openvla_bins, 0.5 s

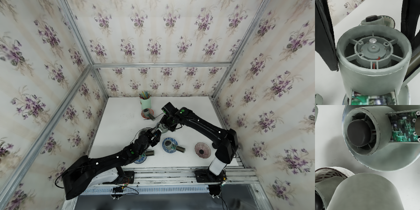R 52 145 808, -32 39 86, 80 60 2, 59. L -4 186 787, 56 -42 72, 68 73 -10, 53. Camera 896, 1 -65 -76

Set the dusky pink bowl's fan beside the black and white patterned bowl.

127 127 128 128 128 129 50 129 128 128 127 129 129 0
